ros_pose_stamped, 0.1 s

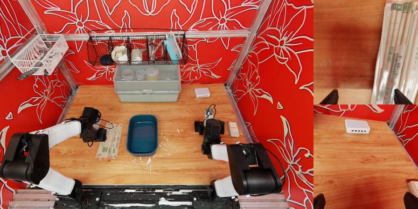R 364 -337 86, 88 -25 -41, -17 -96 22, 97. L 296 281 25, 24 2 -97, 5 -100 -1, 72. Camera -119 -67 805, 65 2 -76, 1 -100 -2
right_pose: {position: {x: 0.3636, y: -0.3365, z: 0.0856}, orientation: {x: 0.839, y: -0.016, z: 0.526, w: 0.139}}
right_gripper: {position: 0.0973}
left_pose: {position: {x: 0.2956, y: 0.2813, z: 0.0248}, orientation: {x: -0.993, y: -0.026, z: -0.119, w: 0.006}}
left_gripper: {position: 0.0716}

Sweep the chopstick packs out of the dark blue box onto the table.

right_pose: {position: {x: 0.3637, y: -0.3366, z: 0.0858}, orientation: {x: 0.839, y: -0.016, z: 0.526, w: 0.139}}
left_pose: {position: {x: 0.2908, y: 0.3058, z: 0.0635}, orientation: {x: -0.993, y: -0.004, z: -0.117, w: 0.004}}
left_gripper: {position: 0.0722}
